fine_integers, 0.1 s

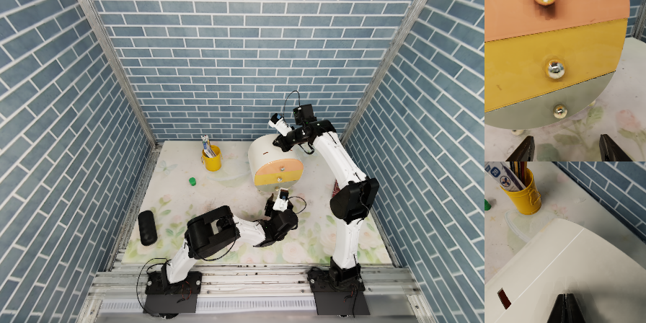R 489 -101 265, 45 52 -73, 75 -66 -1, 0. L 303 -117 111, 95 -22 -23, -24 -97 -5, 55. Camera -128 59 881, 64 -2 -77, -1 -100 1
48941,-10138,26453,-24234,-10976,-9564,0,30347,-11678,11080,23626,-3284,18708,5487

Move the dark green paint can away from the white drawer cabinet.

48793,-10321,24617,-24609,-10922,-8887,0,27913,-11935,11112,23211,-5489,16414,5610
